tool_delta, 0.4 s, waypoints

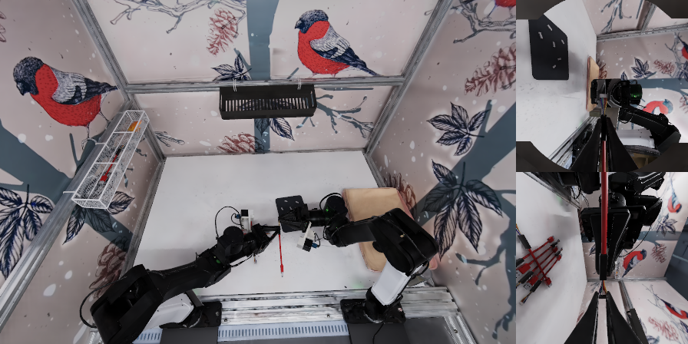R 77 713 367, -100 0 -4, 0 -100 2, 12. L 54 709 324, 85 19 50, 20 -98 3, 8. Camera 891, -1 77 64, 100 1 0

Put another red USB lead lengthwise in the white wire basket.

R500500500500500500514 L500500500500500500492
